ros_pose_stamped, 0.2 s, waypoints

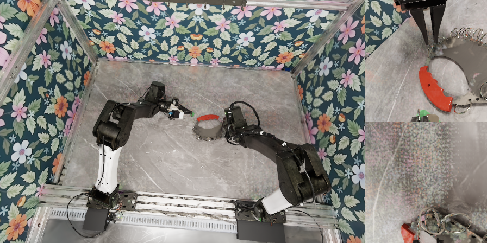R 371 -170 36, 52 9 -85, -86 11 -51, 12. L 412 13 70, -6 -97 -24, -75 21 -62, 3. Camera -2 16 884, 41 2 -91, 7 -100 0
right_pose: {position: {x: 0.3712, y: -0.1699, z: 0.0362}, orientation: {x: -0.650, y: 0.710, z: -0.147, w: 0.229}}
right_gripper: {position: 0.0121}
left_pose: {position: {x: 0.4121, y: 0.0129, z: 0.0696}, orientation: {x: 0.310, y: -0.726, z: 0.549, w: 0.277}}
left_gripper: {position: 0.0031}

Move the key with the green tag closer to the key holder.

right_gripper: {position: 0.0113}
left_pose: {position: {x: 0.4024, y: 0.0094, z: 0.0759}, orientation: {x: 0.282, y: -0.724, z: 0.550, w: 0.306}}
left_gripper: {position: 0.0000}
